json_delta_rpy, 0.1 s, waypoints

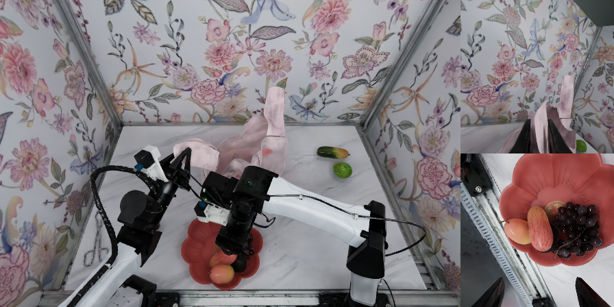R 129 51 188, -9 15 -98, 91 -38 -14, 73. L 296 177 350, 86 -41 31, -51 -80 32, 17. Camera -135 59 868, 64 0 -77, 0 -100 0

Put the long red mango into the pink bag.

{"right": {"position": {"x": 6.1, "y": 15.3, "z": -25.6}, "rotation": {"roll": -0.9, "pitch": 4.2, "yaw": -5.1}, "grip": 0.73}, "left": {"position": {"x": 0.1, "y": 0.0, "z": -1.0}, "rotation": {"roll": -0.2, "pitch": -0.2, "yaw": -0.1}, "grip": 0.00}}
